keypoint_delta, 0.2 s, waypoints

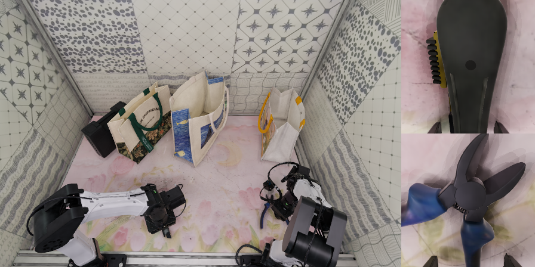R 320 866 295, 0 100 -1, 83 1 56, 55. L -154 870 247, 0 100 -1, 91 0 41, 45. Camera 885, -1 77 63, 100 1 0

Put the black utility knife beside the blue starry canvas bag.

R501501498495499499503500503 L500500502503501501495500497
